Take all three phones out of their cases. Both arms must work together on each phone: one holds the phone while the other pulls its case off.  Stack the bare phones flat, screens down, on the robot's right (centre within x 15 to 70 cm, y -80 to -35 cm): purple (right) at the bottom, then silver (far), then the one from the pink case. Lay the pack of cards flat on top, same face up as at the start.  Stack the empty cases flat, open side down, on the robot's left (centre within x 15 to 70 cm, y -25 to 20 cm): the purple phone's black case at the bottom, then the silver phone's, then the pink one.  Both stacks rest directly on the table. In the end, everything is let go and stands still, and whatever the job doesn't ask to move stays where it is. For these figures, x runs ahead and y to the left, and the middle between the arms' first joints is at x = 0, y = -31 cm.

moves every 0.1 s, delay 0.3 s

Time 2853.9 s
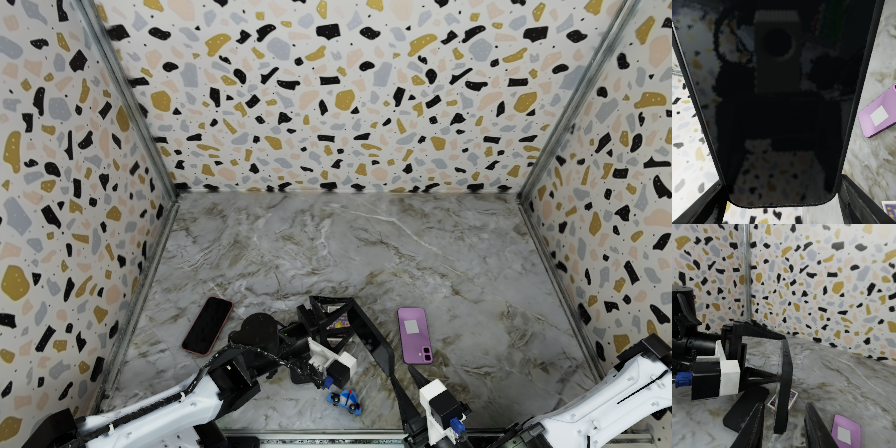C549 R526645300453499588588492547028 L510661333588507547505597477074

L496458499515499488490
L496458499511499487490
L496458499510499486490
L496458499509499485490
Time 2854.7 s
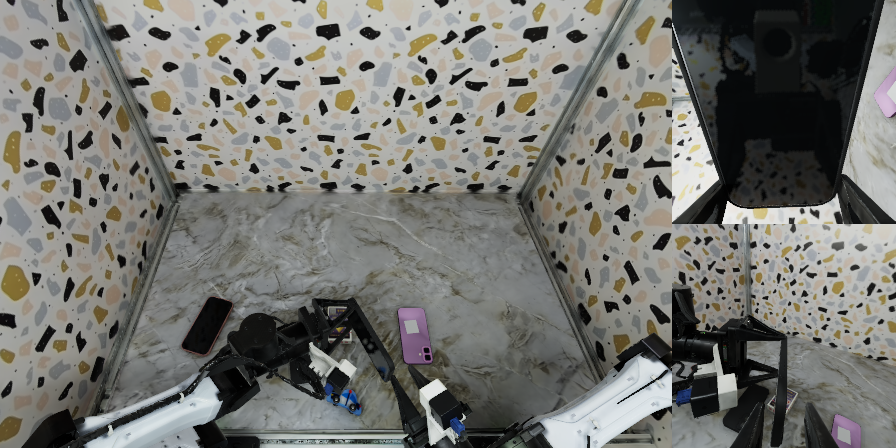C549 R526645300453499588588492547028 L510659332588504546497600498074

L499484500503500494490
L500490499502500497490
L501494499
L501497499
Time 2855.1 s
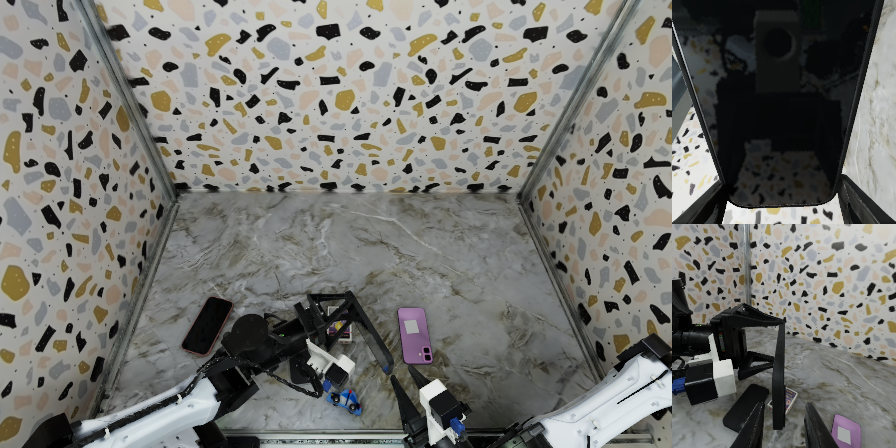C549 R526645300453499588588492547028 L509653333588494547505600502074

hold
hold
hold
hold
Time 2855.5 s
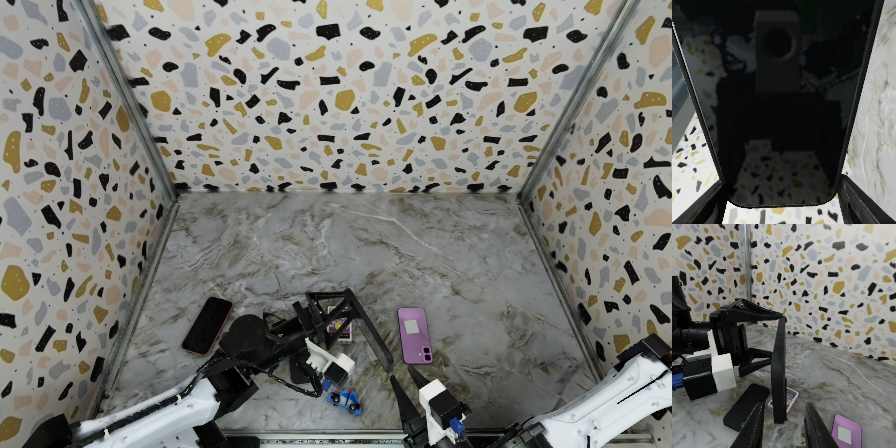C549 R525645300452499588588492547028 L509651333588492547507600504074

hold
L501502500
hold
L501502500
L500502500
L500503500
L500503500
L500502500
L500502500
hold
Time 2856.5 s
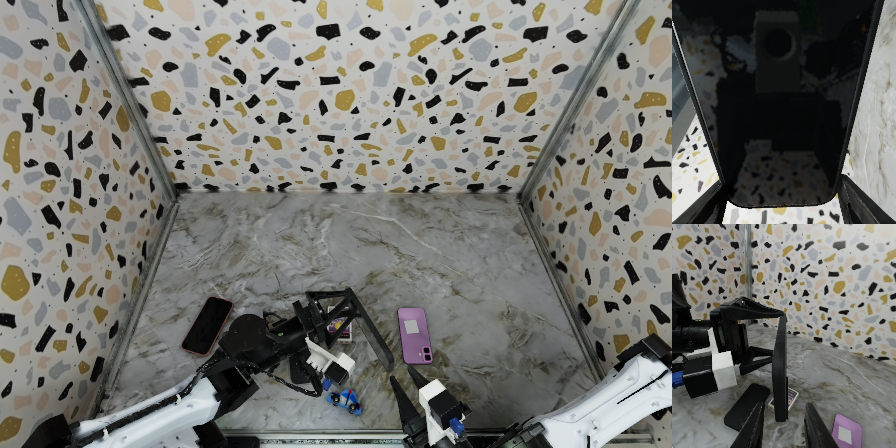C549 R525645300452499588587492548028 L509650333588491547508600504074

hold
hold
hold
L503503495500498500490
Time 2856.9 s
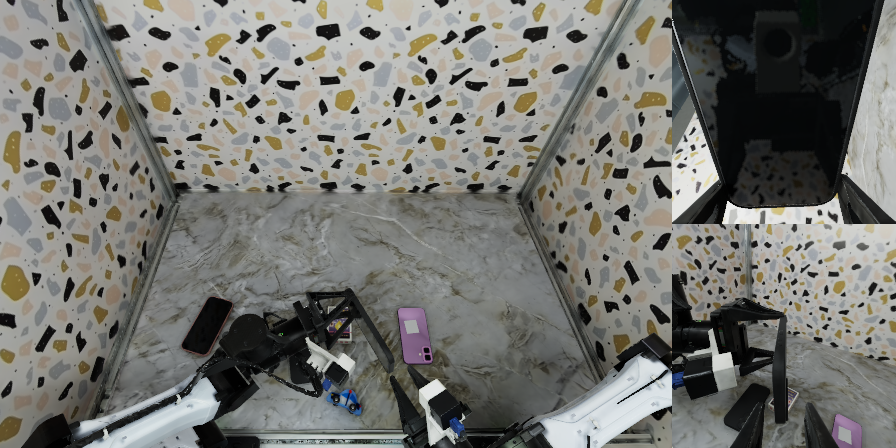C549 R525645300452499588587492548028 L509651332588492547507600504074

L506506489500496500490
L508506486500496500490
L504508490499495500490
L501510495499495501490
L498511499499495501490
L498511499499496501490
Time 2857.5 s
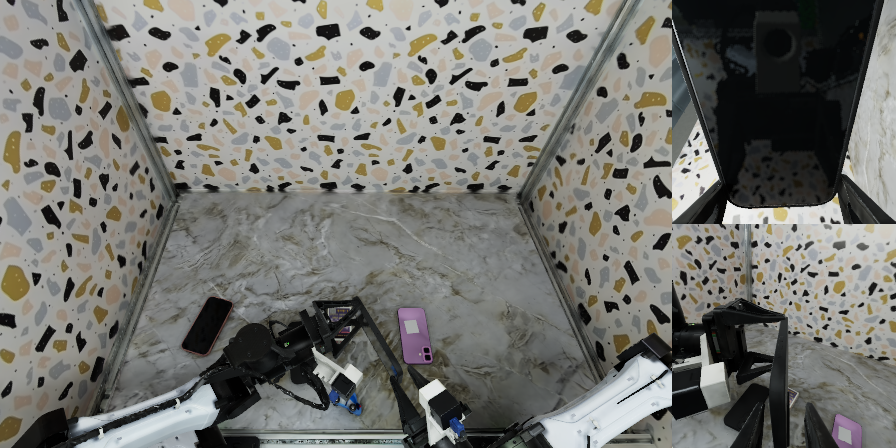C549 R525645300452499588587492548028 L512650327588491546508600505074

L499512498499497501490
L501512495
L501512494
L501512494
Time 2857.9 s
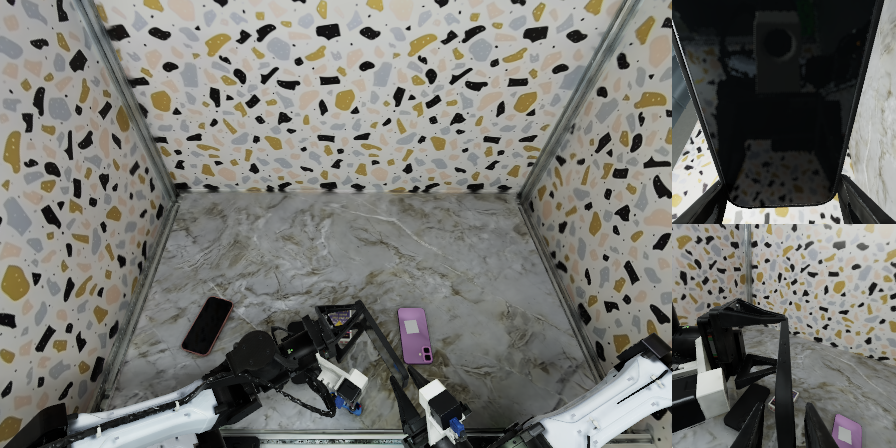C549 R525645300452499588587492548028 L513649326587490548508600505074

L499512498
L498511500
L497511502
L497511501
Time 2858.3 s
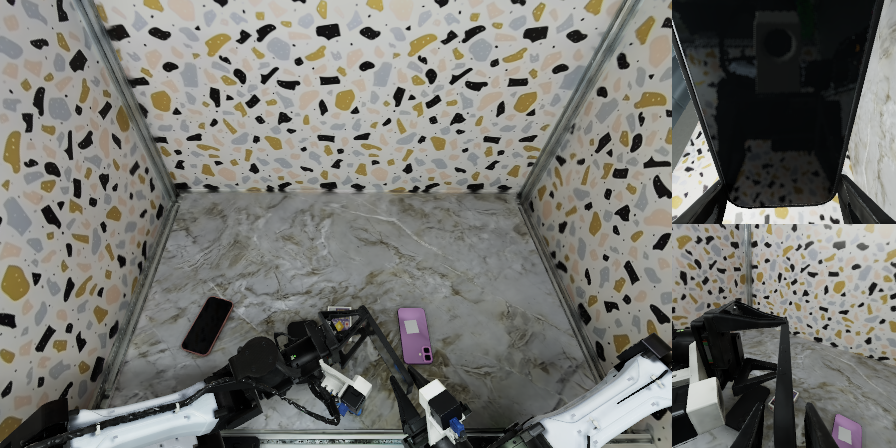C549 R525645300452499588587492548028 L515649323587490548508600505074

L498512501
L498511500
L498509500
L499504500
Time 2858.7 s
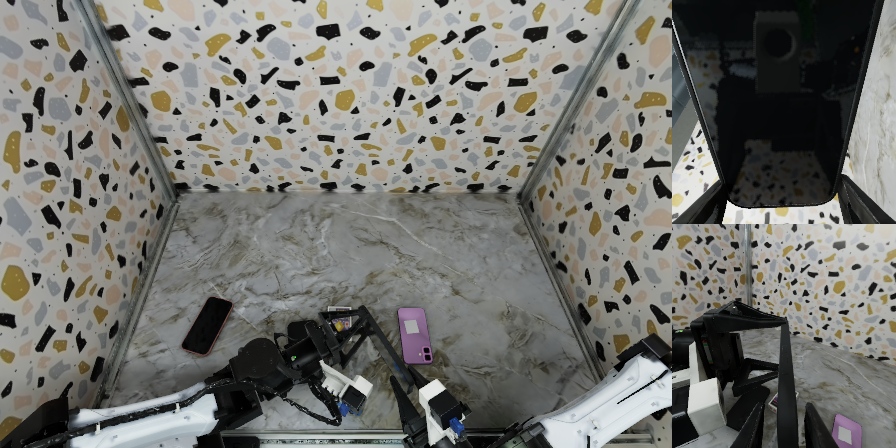C549 R525645300452499588587492548028 L515650323587490549508600505074

hold
hold
hold
hold
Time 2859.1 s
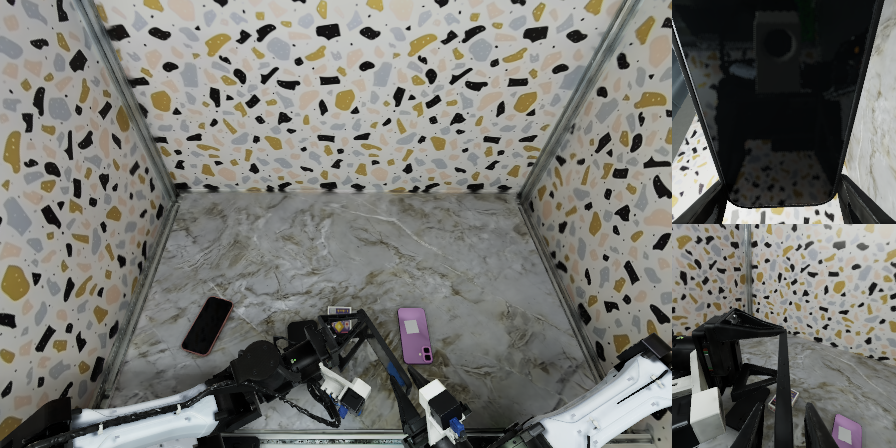C549 R525645300452499588587492548028 L514653323586492550506600504074

L500502500
L500502500
hold
hold
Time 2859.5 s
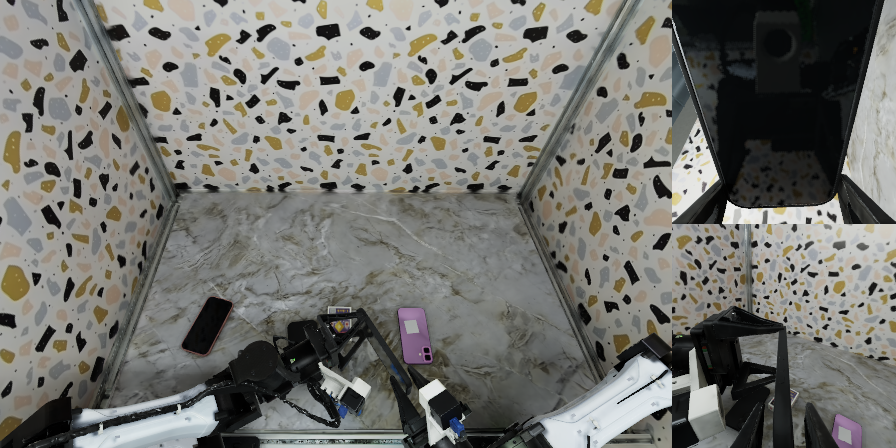C549 R525645300452499588587492548028 L514652323586491550508600505074

hold
R500500500500500500471
R500500500500500500471
R500500500500500500489
R500499500499501502492
R500499501499501502493
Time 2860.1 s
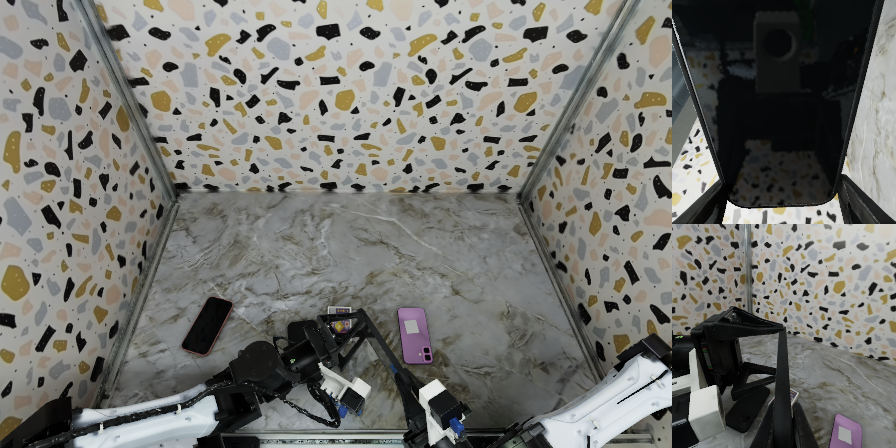C549 R525646300452499588587491548010 L514652323586491550508600505074

R500499500499501502493
R500498500
R500498500
R500497500
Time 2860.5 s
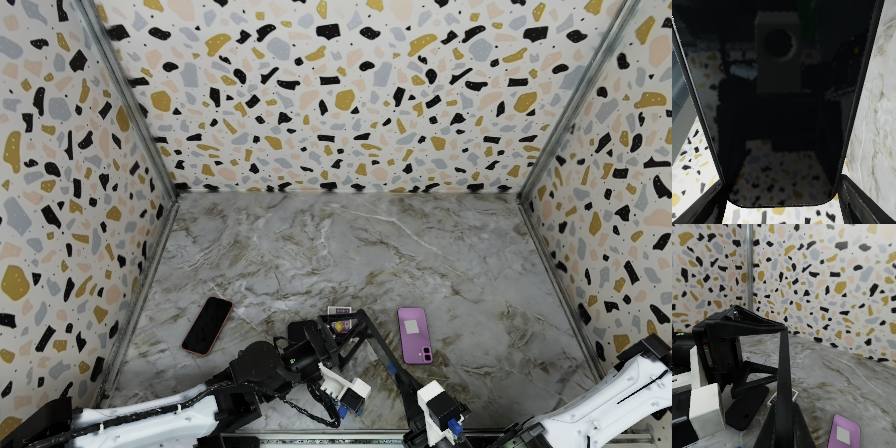C549 R525646300451499587587490548008 L514652323586491549507600505074

R500496500 L500498501
R500496500 L500497500
R500496500 L500497500
R500496500 L500498500
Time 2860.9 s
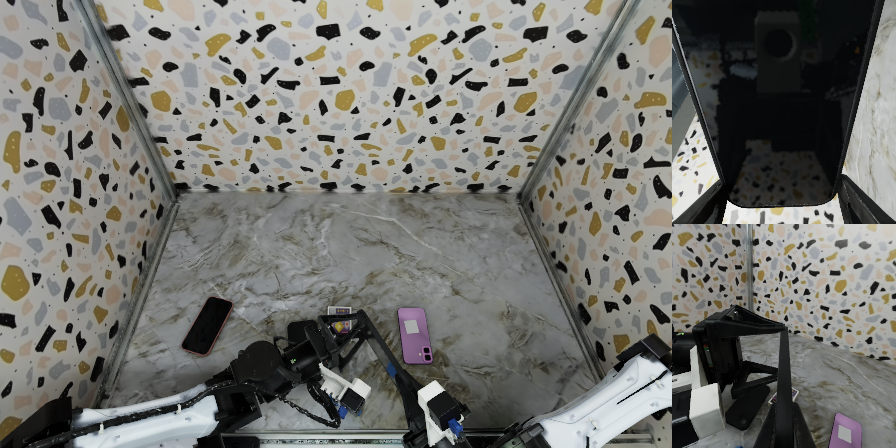C549 R525647300451500587587491548008 L514653323587493550506600504074

R500497500
R500497500
R500498500
R500498500
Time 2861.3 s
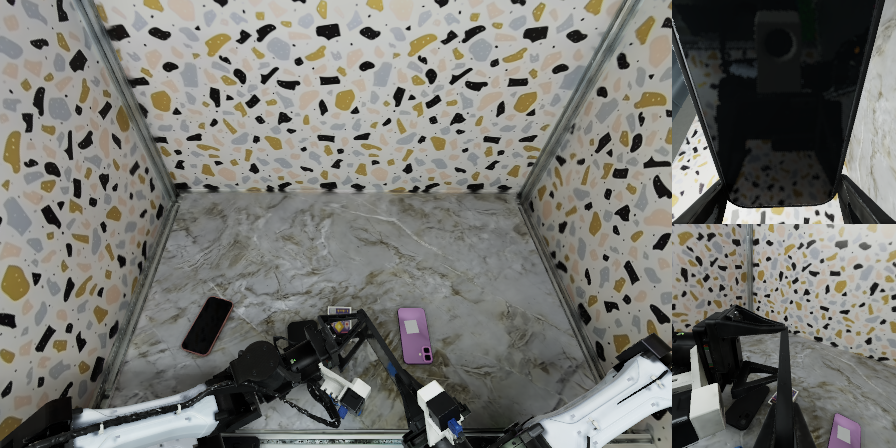C549 R525646300452500587587490548008 L514653323586492550507600504074

hold
hold
hold
hold
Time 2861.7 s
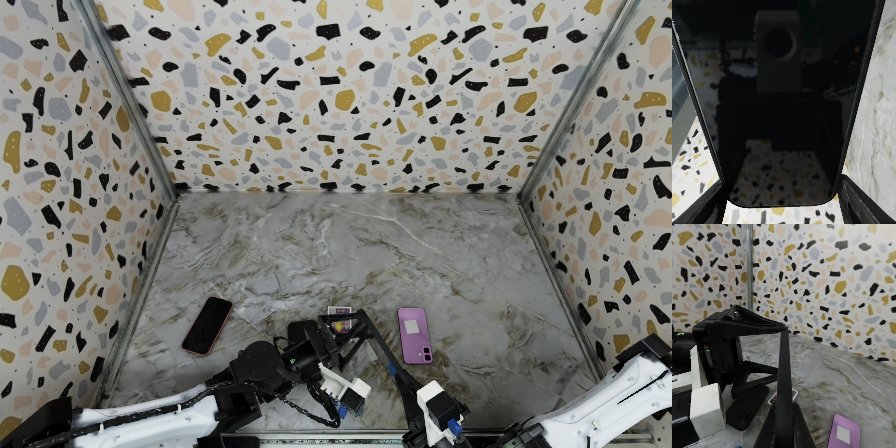C549 R525646300452500588587490548008 L514652323586492550507600504074

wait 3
L506498504500502501490
L511496508500504501490
L516495511501505500490
L519494513500506500490
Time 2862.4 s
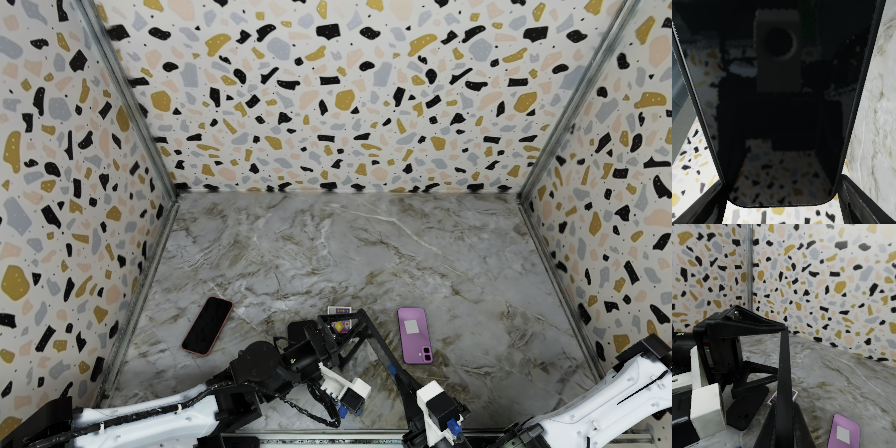C549 R525646300452500588587489548008 L514652323586491549507600505074

R496500497497498502493 L521496513499506500490
R494501495496496503493 L521497513498506500490
R492501491496494503493 L517497508498505501490
R490501489495493503493 L518496507498505501490
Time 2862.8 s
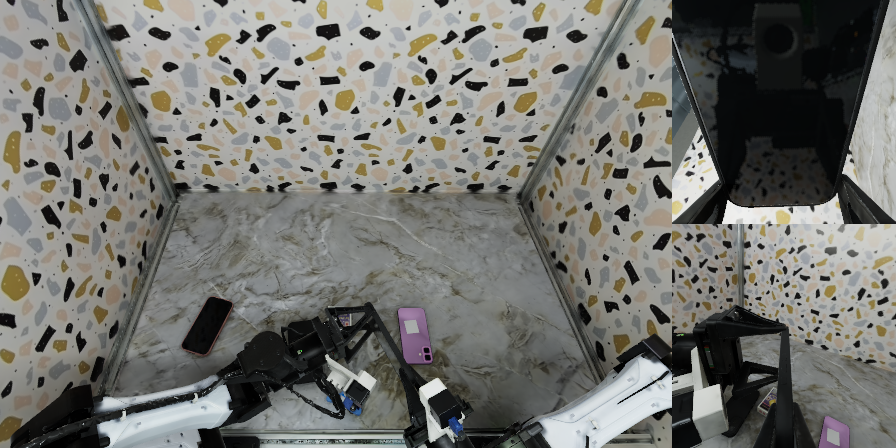C549 R527645302457497590590487543008 L518651326588488546509599507074

R488502487495492504493 L518497508498505501490
R487502486495492504493 L520497510498505501490
R486502485495492504493 L517495507498504501490
R485502484494491505493 L516497507498503502490
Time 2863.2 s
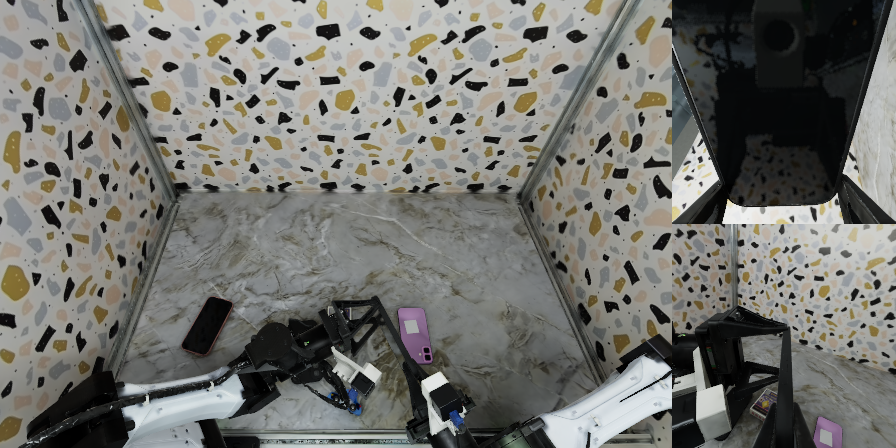C549 R529645304459497591590486540008 L521651329589487543511599508074

R484503483494491506492 L516499507497503503490
R484503482494491506492 L518499508497504503490
R483503482494491506492 L519499508497504503490
R482503481494490506492 L519499508497504503490
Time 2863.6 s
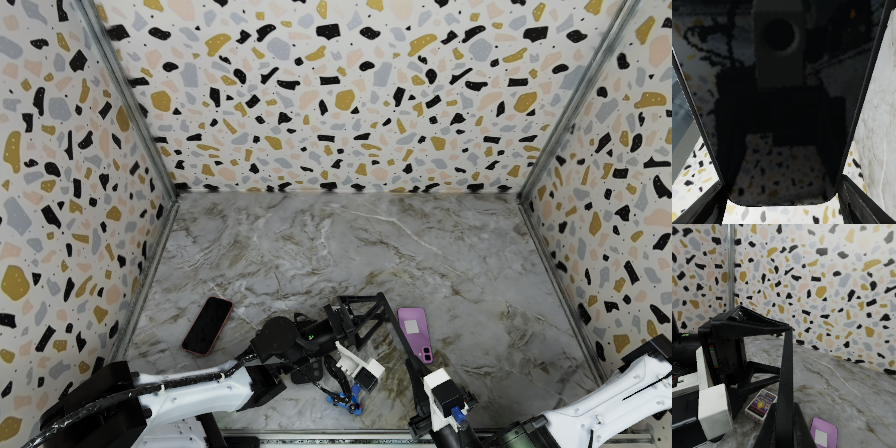C549 R530644305460497592591484539009 L523650330590485540513599509074

R482503480494490506492 L517500507497503503490
R482503479494490506492 L516500505497502503490
R481504479494490506492 L514500505497501503490
R481504479494490506492 L514501505497501504490
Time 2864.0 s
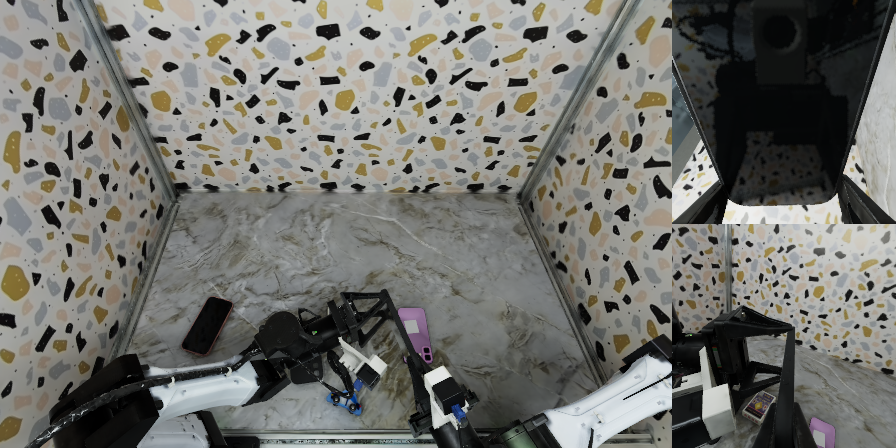C549 R530644306461497592591484538009 L525650332591484538513599509074

R481504479494490506492 L514500505496501504490
R481504479494490506492 L514500505496501504490
R481503479494490506492 L513501505496501504490
R481504479494490506492 L513501504496501504490
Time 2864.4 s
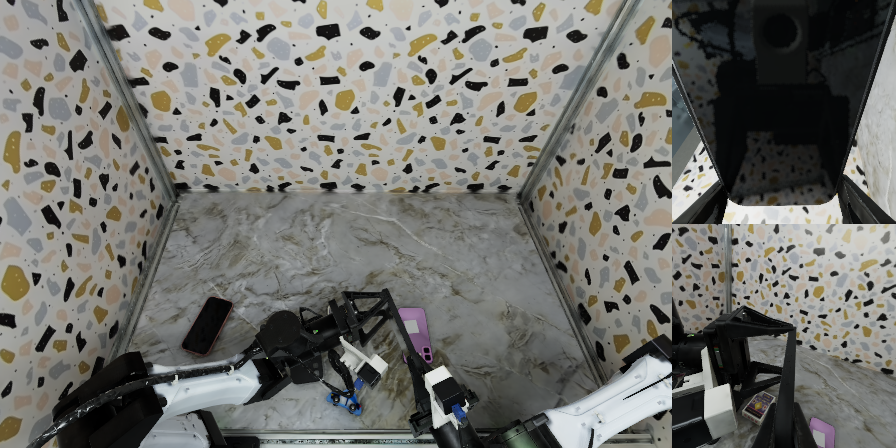C549 R531644306461497592591484538010 L525649332591484537514599509074

R481504479494490506491 L513501504496501504490
R481504479494490506491 L513501505496501504490
R481504479494490506491 L513501504496501504490
R481504479494490506491 L513501505496501504490
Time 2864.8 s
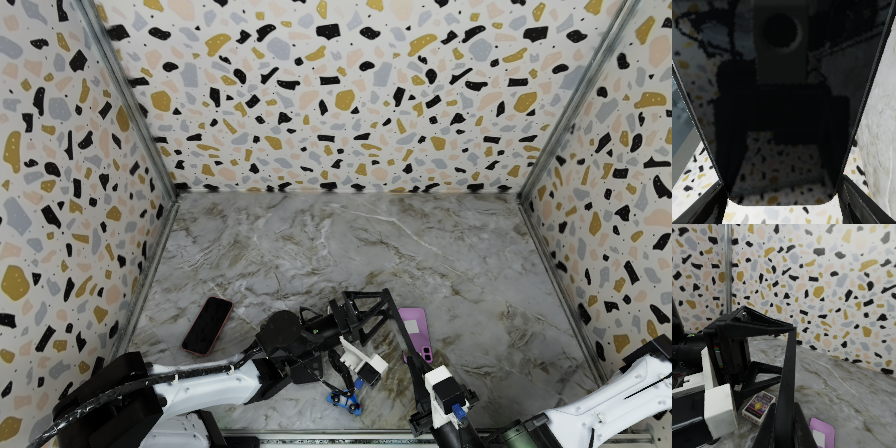C549 R531644306461497592591484538010 L525649332591484537514599509074

R481504479494490506491 L513501505496501504490
R481504479494490506491 L516501506497502504490
R481504479494490506491 L519501507497504504490
R481504479494490506491 L519501507497504504490
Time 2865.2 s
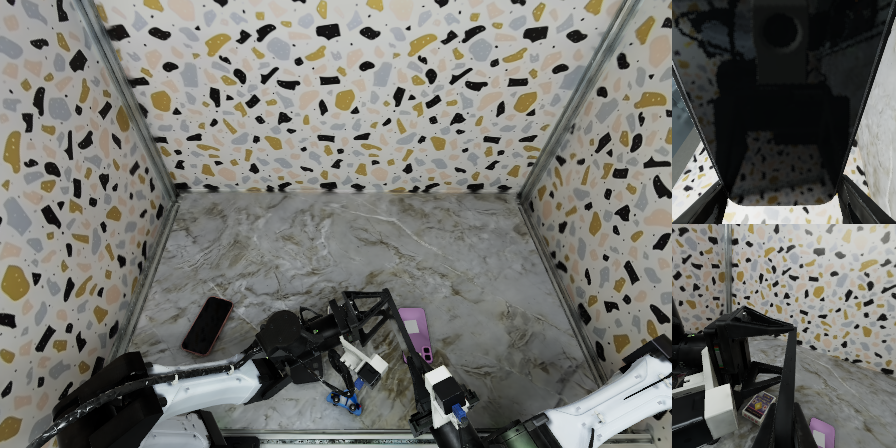C549 R531644306461497592591484538010 L525649332591484537514599509074

R481504479494490506491 L520500507497504504490
R481504479494489507491 L521500508497504504490
R481504479494489506491 L520500508497504504490
R480504479494489506490 L518501507496503504490
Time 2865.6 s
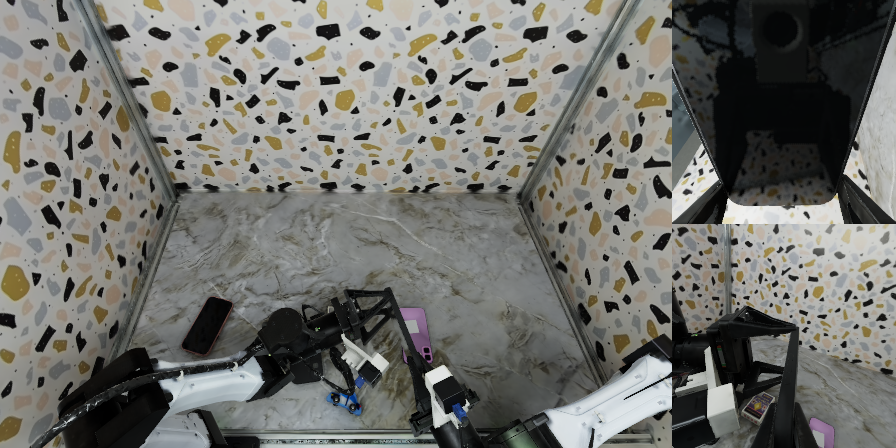C549 R531644306461497592591484538011 L526649332592483535514598510074

R479506478494489506490 L515502506496501505490
R479507478494489506490 L514503506496501505490
R480507478494489507490 L514505506496500505490
R480508478494489507490 L514505506496500505490
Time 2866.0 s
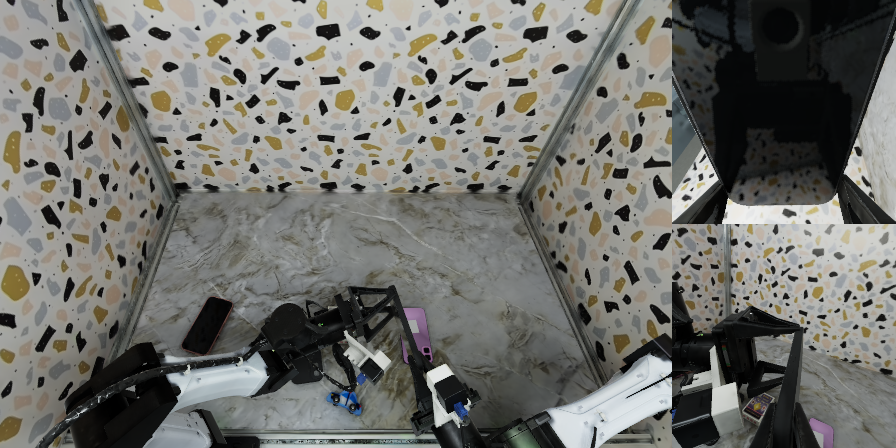C549 R531643306461497592591484538012 L528648333593482532515598510074

R480509479494489507490 L514506506496500506490
R480510479493489507490 L515507506495500506490
R481510479493489507490 L514507506495500506490
R481510479493489507490 L515507506495500506490
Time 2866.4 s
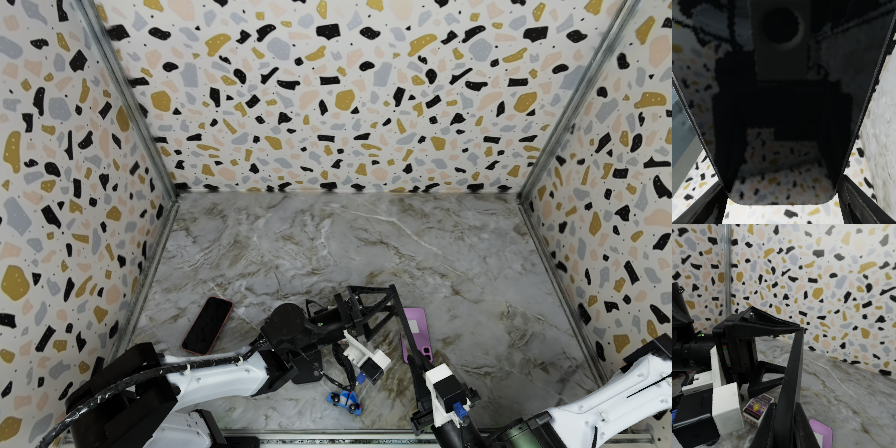C549 R531643306461497592591484538012 L528647333593481532517598510074

R481510479493489507490 L515507506496500506490
R481510479493489507490 L514507506496500506490
R481510479493489507490 L514507506496500506490
R480510479494489507490 L514507506496500506490
R480510479494489507490 L514507506496500506490
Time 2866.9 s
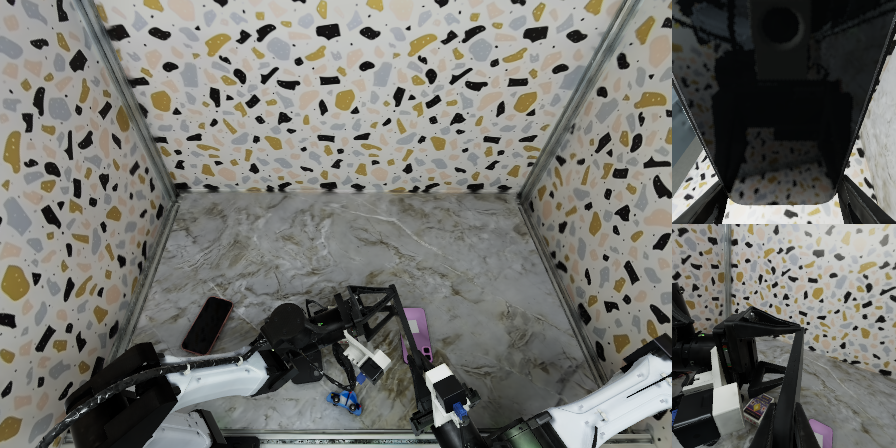C549 R531643306461497592591484538012 L528647333593481531517598510074

R480509479494489507490 L514506506496500506490
R480509479494489507490 L507507503495498506490
R481510479494489507490 L501508500495496507490
R481510479494489507490 L497510498494495507490
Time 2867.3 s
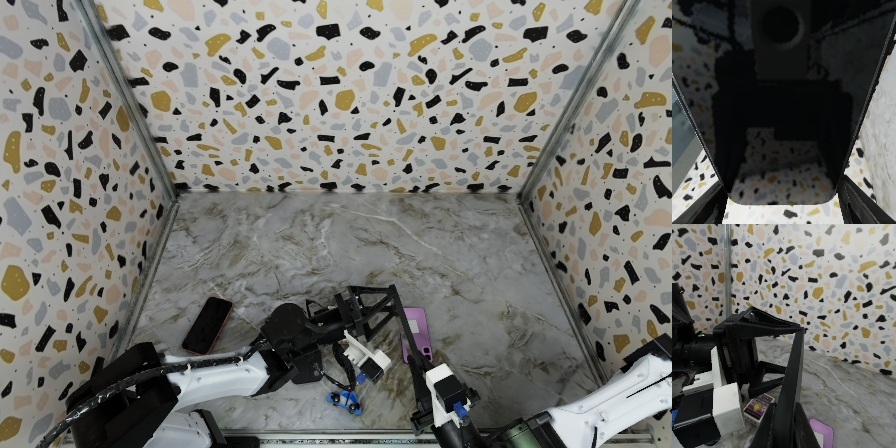C549 R531643306461497592591484538012 L528647333593481531516598510074

R482511479494489506490 L498511499495495506490
R483512481495490505490 L497512499495495506490
R485512483495491505490 L497512499495495505490
R486512484495491505490 L495512499495495506490
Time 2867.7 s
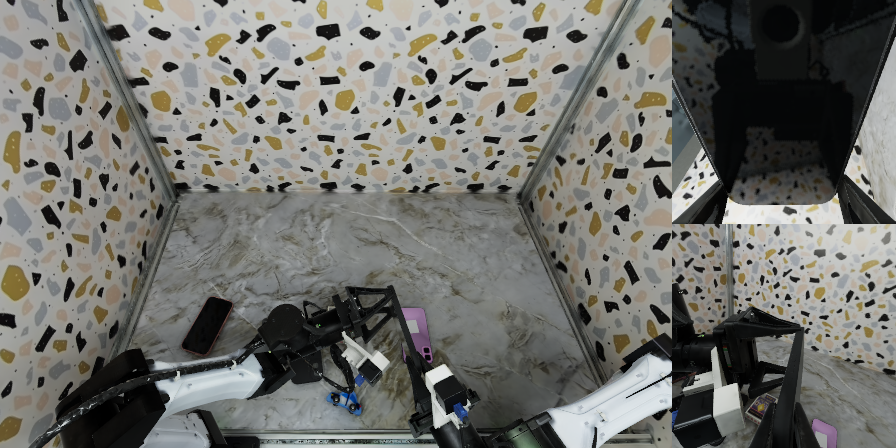C549 R530642305460497592591486539012 L527647332593483533515598509074

R487512485495492504490 L495512499495495505490
R488512487495492504490 L495512499495495505490
R489512488496493503490 L494511499495495505490
R490511489496493502490 L496510500496496505490
